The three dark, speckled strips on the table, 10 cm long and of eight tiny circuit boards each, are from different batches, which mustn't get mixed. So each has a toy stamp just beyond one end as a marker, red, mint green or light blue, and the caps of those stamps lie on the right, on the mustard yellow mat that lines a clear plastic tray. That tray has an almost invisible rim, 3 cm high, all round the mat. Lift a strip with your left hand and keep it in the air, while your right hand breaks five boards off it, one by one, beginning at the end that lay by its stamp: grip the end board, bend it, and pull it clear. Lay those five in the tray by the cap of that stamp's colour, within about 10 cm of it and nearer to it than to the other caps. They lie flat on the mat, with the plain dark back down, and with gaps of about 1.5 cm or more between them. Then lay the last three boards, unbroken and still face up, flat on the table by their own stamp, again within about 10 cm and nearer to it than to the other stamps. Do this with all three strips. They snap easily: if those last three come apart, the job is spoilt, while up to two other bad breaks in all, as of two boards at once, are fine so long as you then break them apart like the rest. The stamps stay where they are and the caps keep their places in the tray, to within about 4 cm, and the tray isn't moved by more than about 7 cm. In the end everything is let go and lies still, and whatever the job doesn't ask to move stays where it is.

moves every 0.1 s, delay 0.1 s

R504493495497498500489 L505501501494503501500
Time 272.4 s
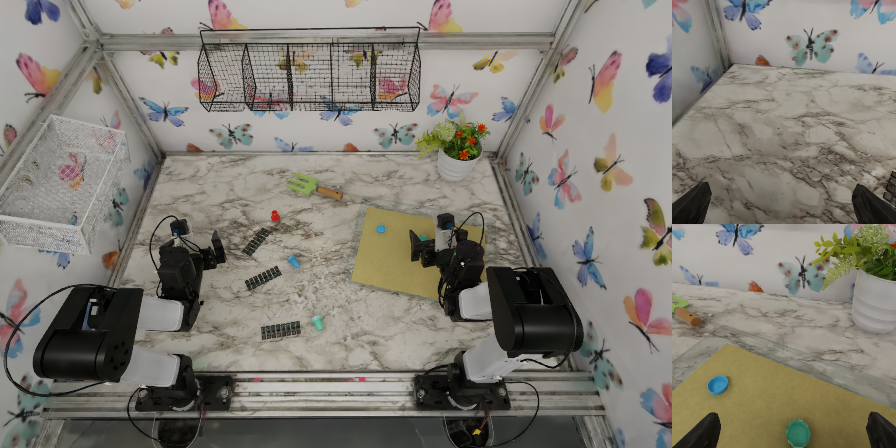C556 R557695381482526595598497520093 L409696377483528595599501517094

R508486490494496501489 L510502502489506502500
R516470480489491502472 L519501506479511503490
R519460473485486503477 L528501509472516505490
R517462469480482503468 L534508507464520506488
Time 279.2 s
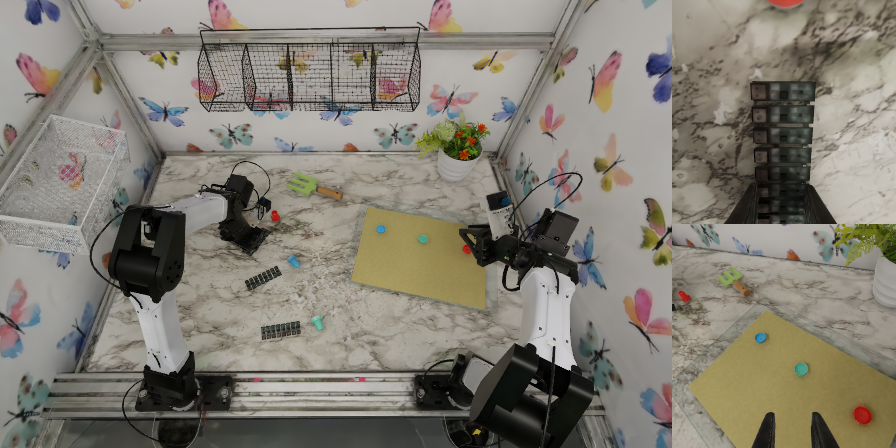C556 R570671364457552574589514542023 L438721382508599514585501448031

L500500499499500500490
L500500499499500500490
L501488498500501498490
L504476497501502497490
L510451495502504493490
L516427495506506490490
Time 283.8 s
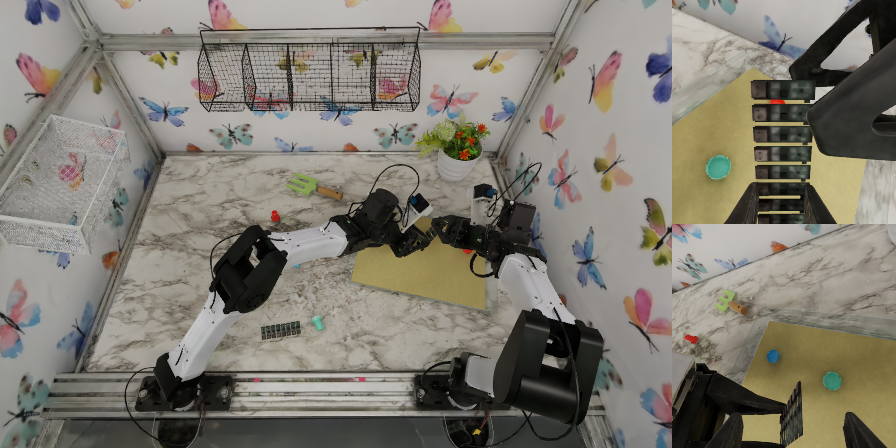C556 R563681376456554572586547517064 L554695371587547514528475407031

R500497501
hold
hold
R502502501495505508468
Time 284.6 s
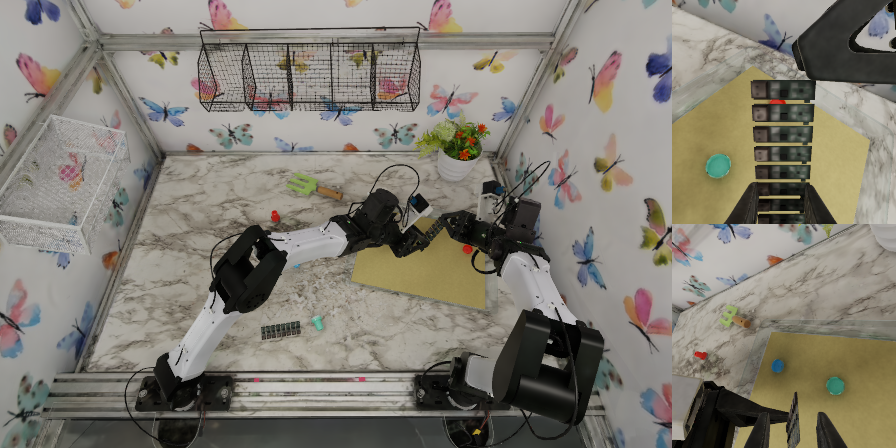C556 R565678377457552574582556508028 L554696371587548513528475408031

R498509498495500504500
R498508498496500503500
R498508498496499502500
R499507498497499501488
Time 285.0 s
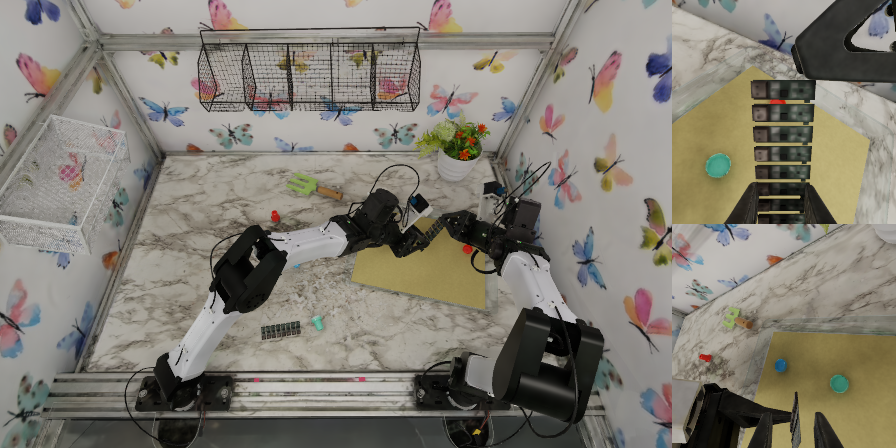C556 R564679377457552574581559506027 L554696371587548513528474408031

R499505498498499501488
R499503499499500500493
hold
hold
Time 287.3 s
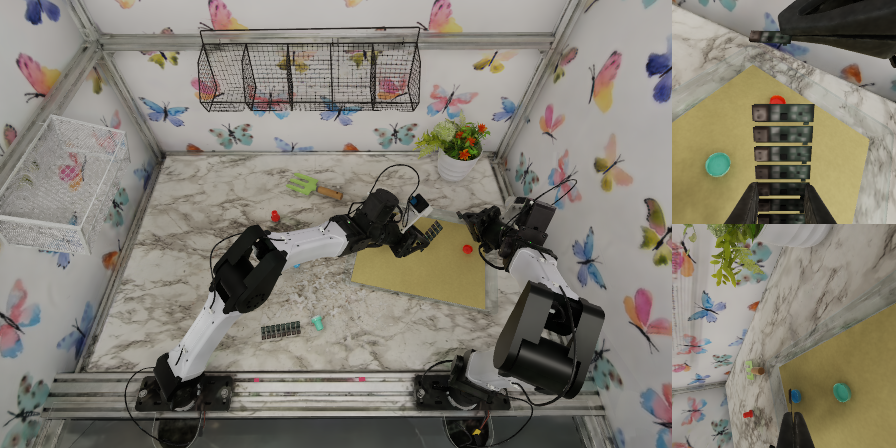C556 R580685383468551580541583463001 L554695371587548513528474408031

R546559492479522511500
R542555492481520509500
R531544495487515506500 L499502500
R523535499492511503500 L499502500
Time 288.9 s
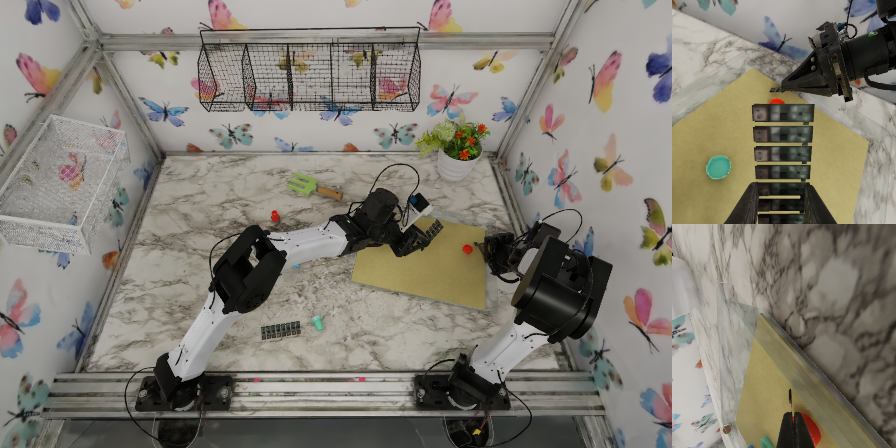C556 R598714379481568570514573433001 L554695371587547514528475408031

L500502500
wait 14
R500499499500500500514
R500499498500500500512
R500493490501499499511
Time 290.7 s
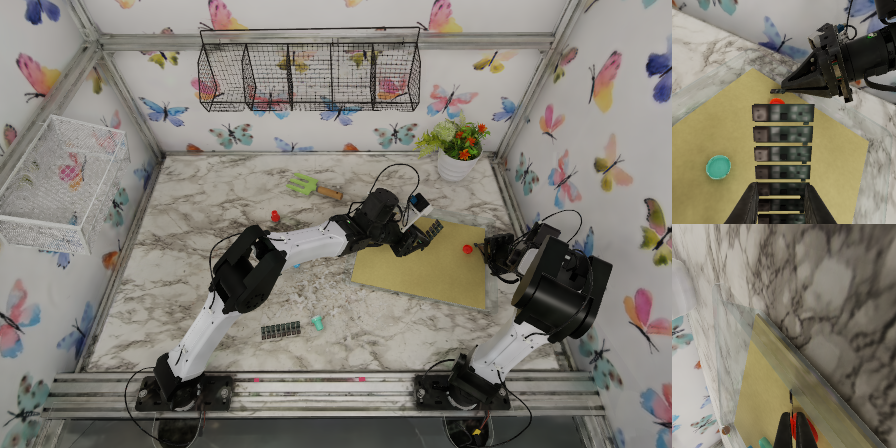C556 R598714379481569570514573433008 L554695371587547514528475408031

R501487482502497498500
R489475481507489491508
R478465484511480484507
R465458489515472479510
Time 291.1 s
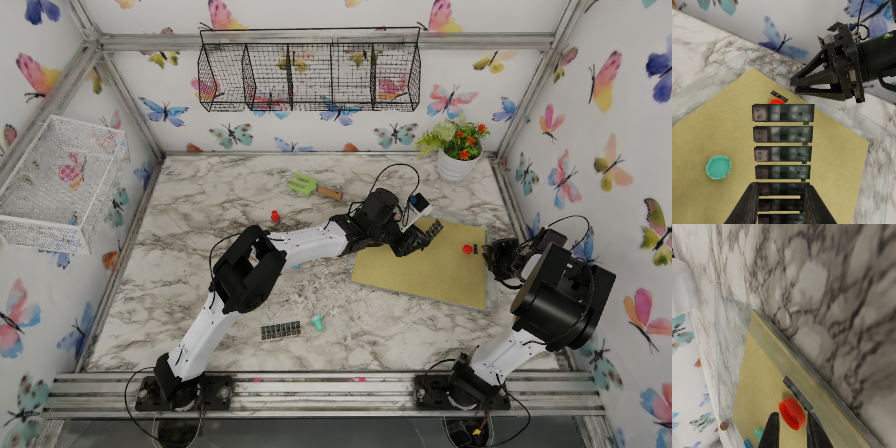C556 R598711374483568571518573434019 L554695371587547514528475408031

R460456492517467477507
R457455493518465475510
R456454493518464474507
R455453493519464473510
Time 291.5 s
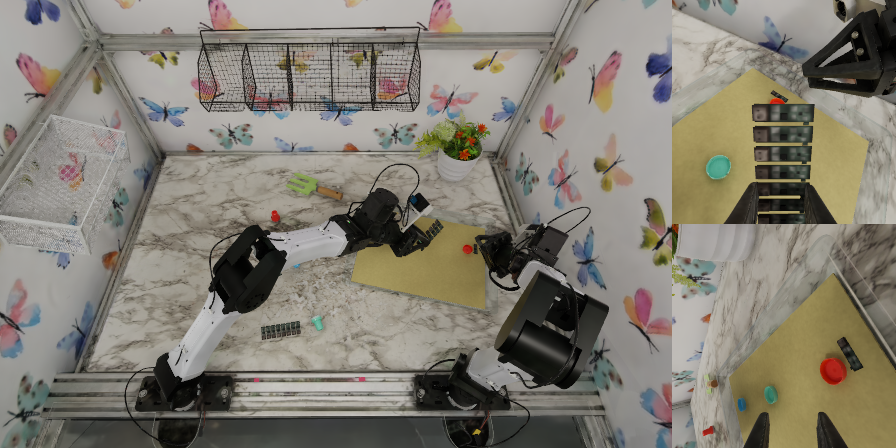C556 R589697373477560576551575456032 L554695371587547514528475408031

R455452492520464473507
R457451493520465474510
R460448494521466474507
R464449496520470476507
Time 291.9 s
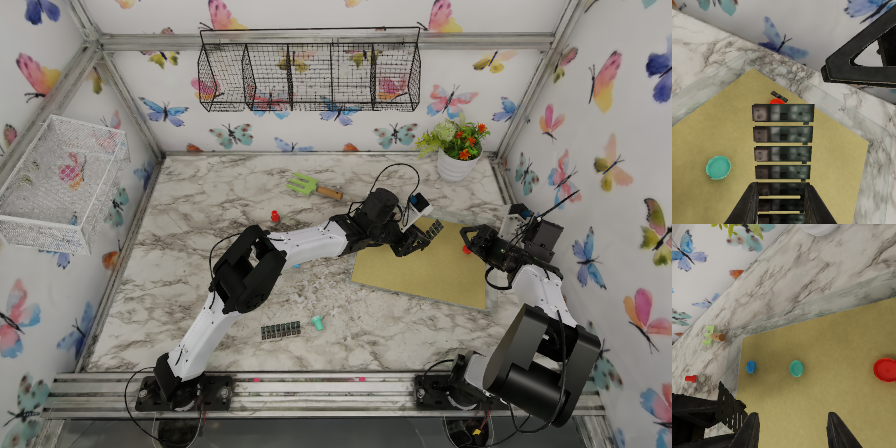C556 R577685371466554577577563490045 L554695371587547514528475407031

R467454495518473478500
R472474504512481486500
R476491514507488492500
R479499523505493497500
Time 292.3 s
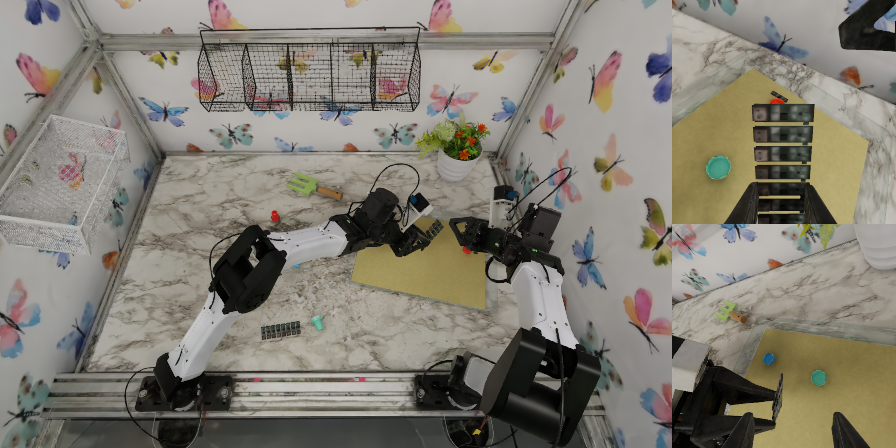C556 R568675372458550576587547517049 L554695371587547514528475408031

R485499530505497497500
R492508516501501499500
R496517501497503501500
R499512496498503501500
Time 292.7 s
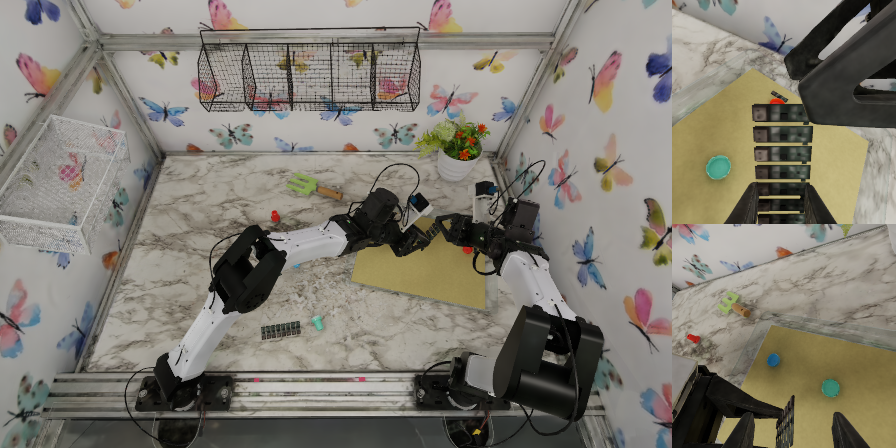C556 R563680377455552573586546520049 L554695371587547514528475408031

R498508495
R499498500
R499494502
R499495501
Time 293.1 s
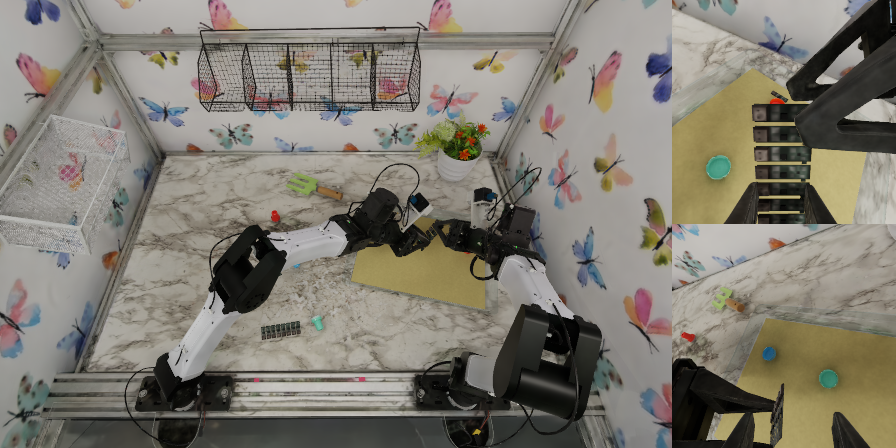C556 R563684375456554572586548517049 L554695371587547514528475408031

R498495501
R498496500
R498496500
R498497499
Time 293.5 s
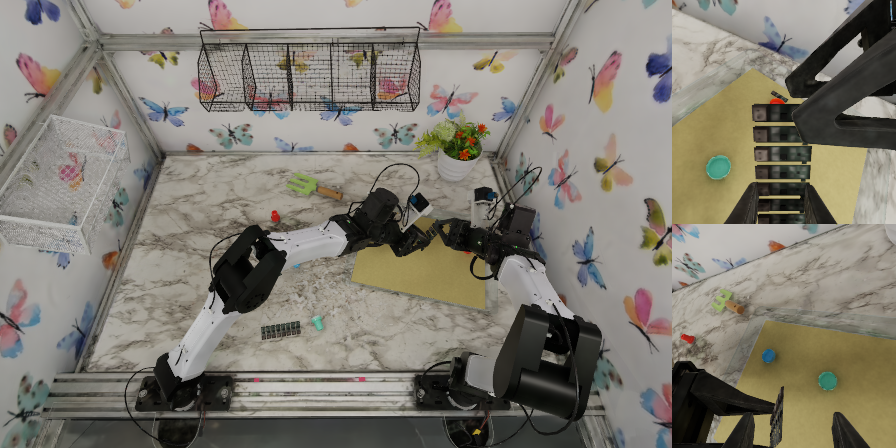C556 R564684376456553572586548517049 L554695371587547514528475408031

R498498499
hold
hold
hold
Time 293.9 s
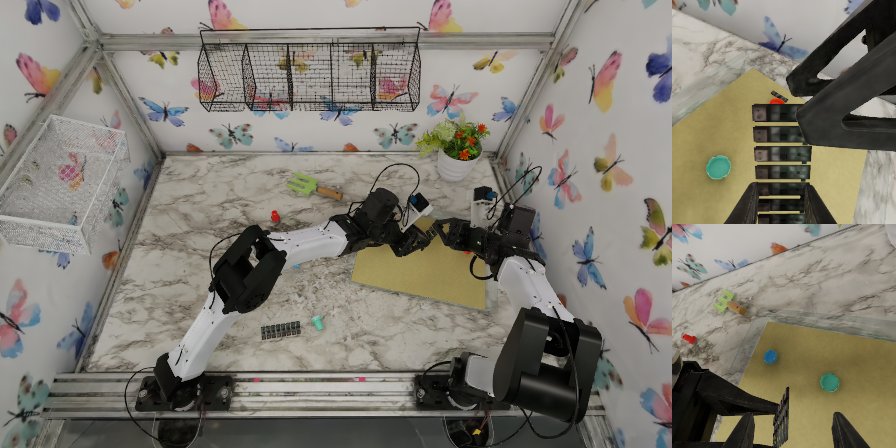C556 R563683376456553573586547518049 L554695371587547514528475408031

hold
R499499500494505508477
R497498500489511516477
R498498500490510515475
R499498500493507510487
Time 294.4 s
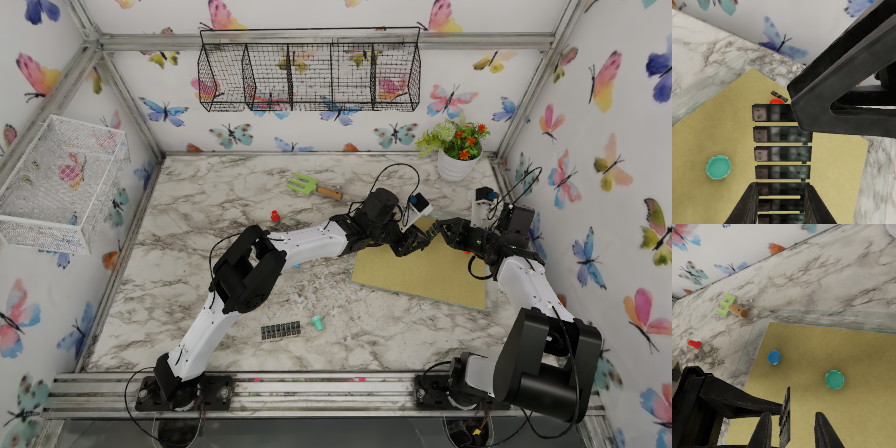C556 R562683376456553573583554511024 L554695371587547514528475408031

R500498500496504505493
R500499500498502503500
hold
hold
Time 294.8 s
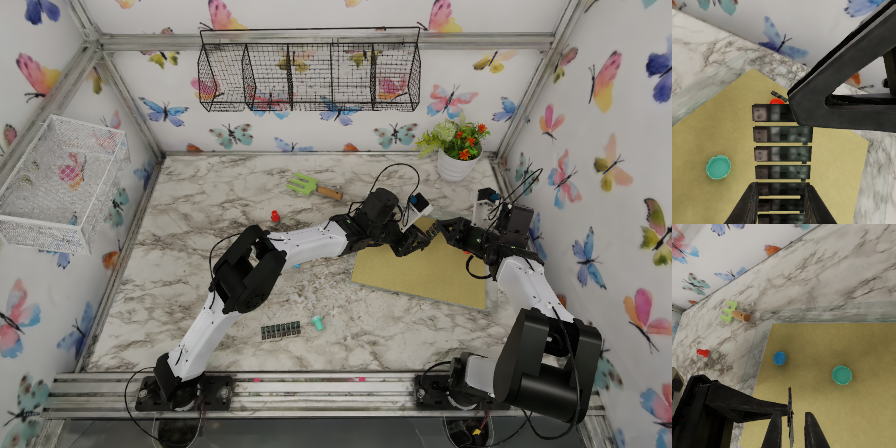C556 R562683376456553573580560505014 L554695371587547514528475408031

R500499500500500500486
R500498500500500500486
hold
hold
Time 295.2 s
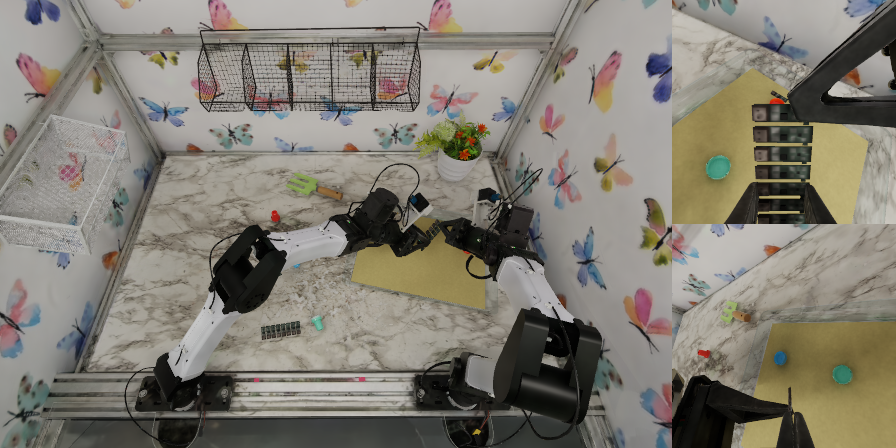C556 R562683376456553573580560504001 L554695371587547513528474407031

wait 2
R500499501494506509500
R500499501488513519500
R501498501483519527500
R500498501480523533500
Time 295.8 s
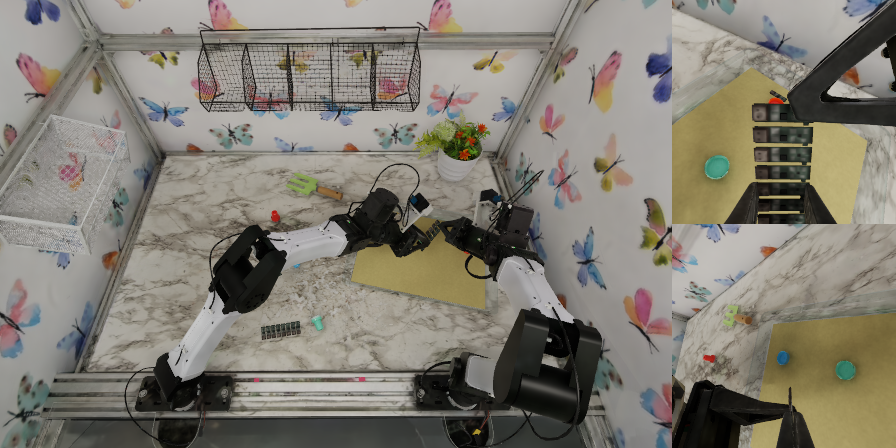C556 R562683376456553572574567496001 L554695370587547513528474407031

R505490509489520526500
R509482516499518519500 L500500502
R522487518504515512500 L500497502
R535494518506515508500 L500497502
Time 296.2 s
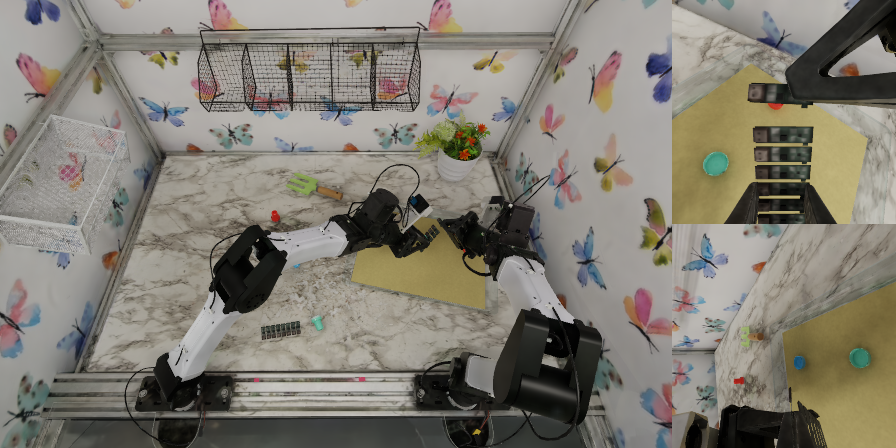C556 R564681377458551575554581475001 L554696370587548513528474408031

R547517503498519508500 L500497501
R552540488488521510500 L501497500
R549556474481522512500 L500498500
R548563469477522513500
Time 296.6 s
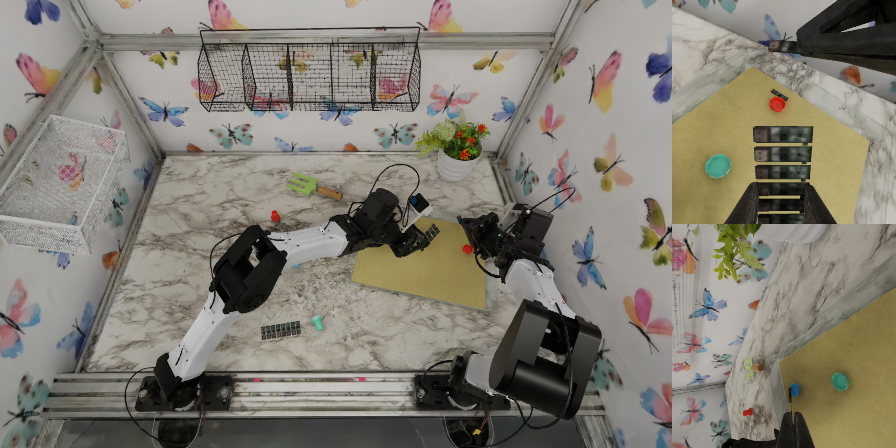C556 R578684378470550581541584463001 L554695371587548513528474408031

R542563469477520513500
R537561471479518512500
R524556477484512509500
R514551482488508506500
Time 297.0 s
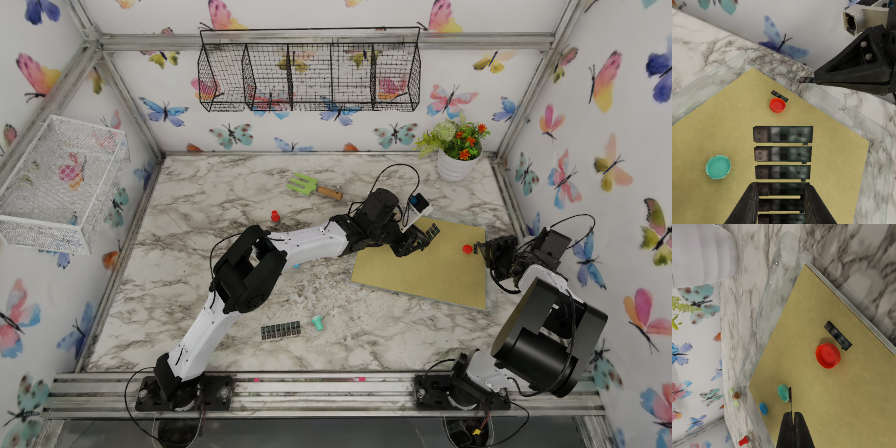C556 R592701369480563575520577440001 L554695371587547514528474408031

R506540489493504503500
R504529494497503500500
R505517498
R505510498
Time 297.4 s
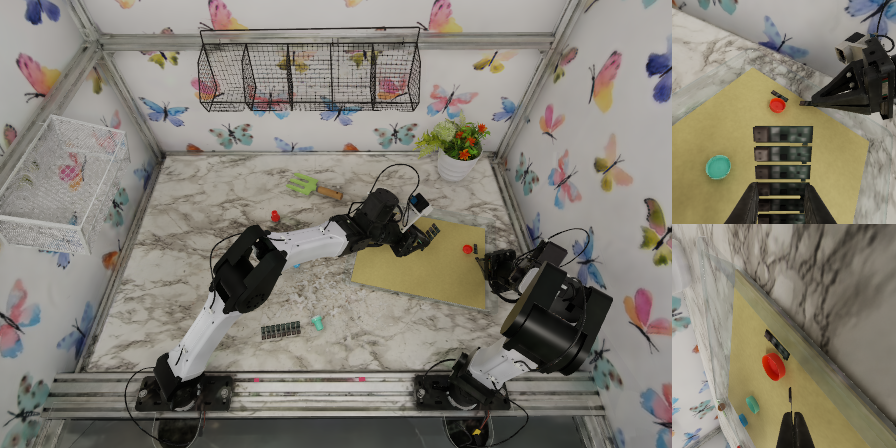C556 R594711366480568570514573433001 L554695371587547514528474408031

R504508498
R502509497
R502509496
R501510495
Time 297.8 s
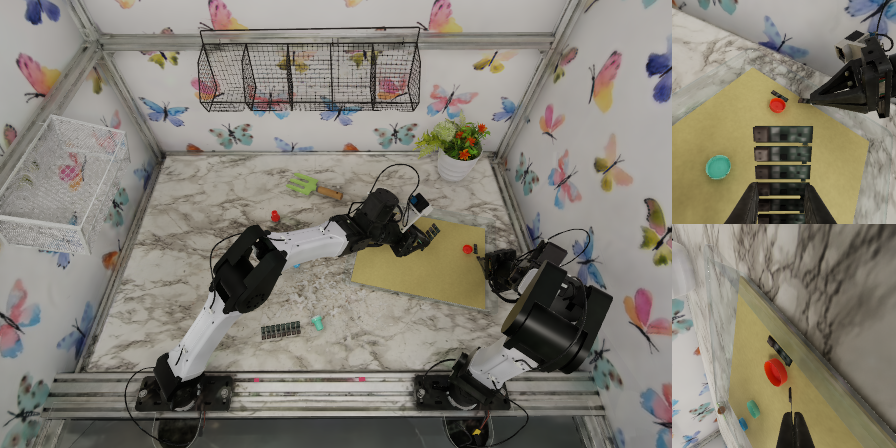C556 R594711367482567572515574434001 L554695371587547514528474408031

R501509495
R501506497
R501502499
hold
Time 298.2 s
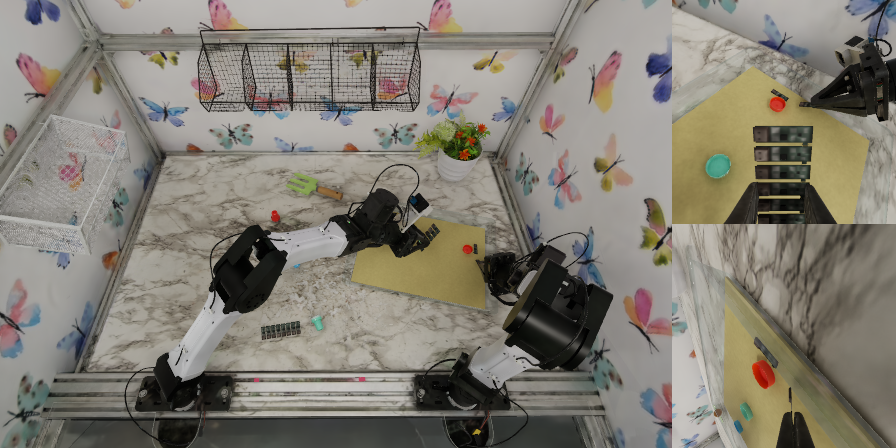C556 R595714366482568571514573433001 L554695371587548513528474408031

hold
hold
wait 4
R500500499500499501514
R500499498500499501512
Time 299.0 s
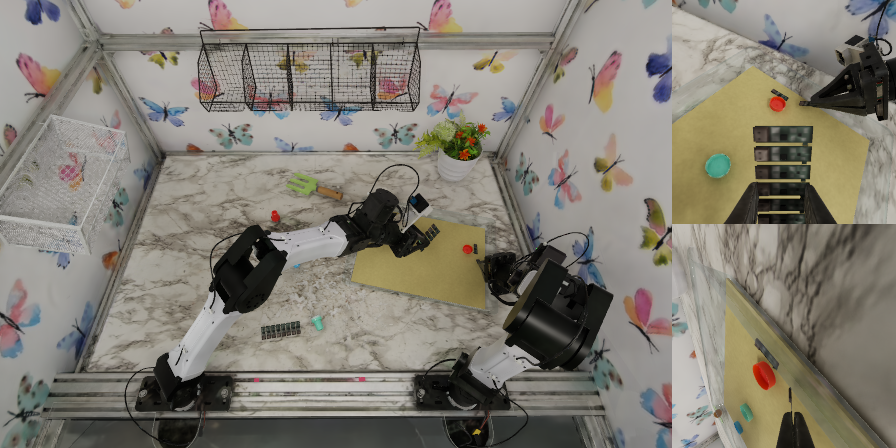C556 R595714366482568571514573433003 L554695371587548513528474408031

R500493491501498499511
R498488484501496498500
R486476487506487492508
R475468495511479486507
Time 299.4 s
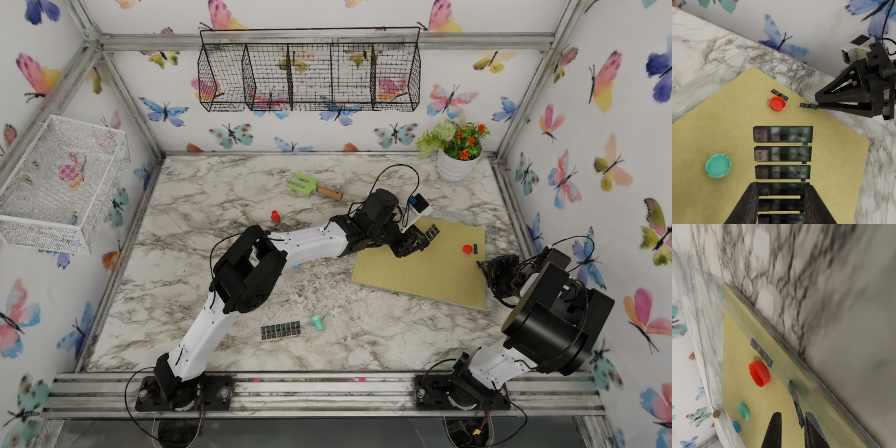C556 R596712363484569571515573433016 L554695371587548513528474408031

R464464501514471482510
R458464503515468480507
R456461505517466478510
R457457507518465476507
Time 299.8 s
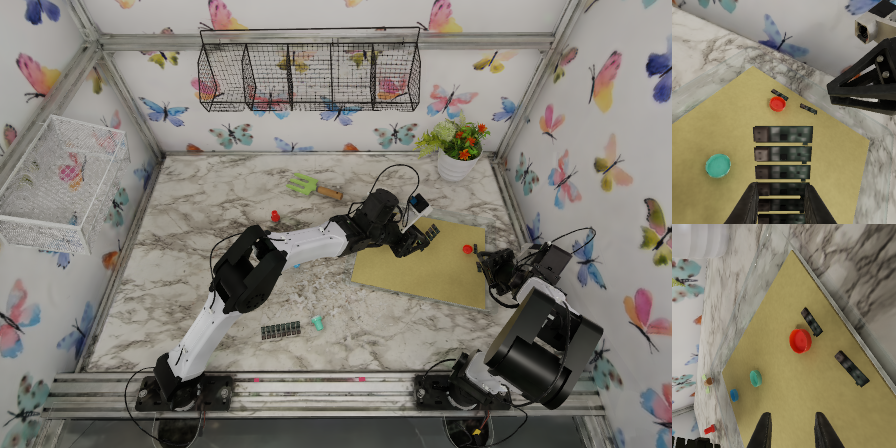C556 R589701363479562575543575450029 L554695371587548513528474408031

R458454508520465475510
R459450509521465474507
R462446511522466474510
R463446510522467474506
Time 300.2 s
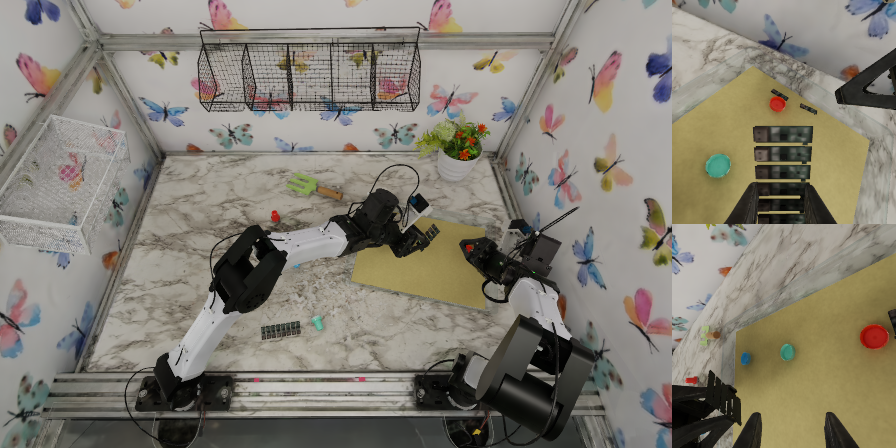C556 R577690366468556576573566482042 L554695371587548513528474408031

R466451508520471477507
R469456506518475480500
R474474512512482487500
R477490519508489493500
